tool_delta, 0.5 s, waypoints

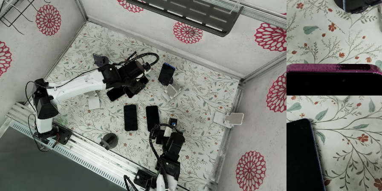R 116 774 68, 4 73 69, 98 10 -16, 92. L -26 725 304, 38 88 28, 59 0 -80, 72. Camera 853, 0 95 30, 100 0 0

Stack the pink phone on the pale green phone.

R500500500500500500501 L441455489500464503484
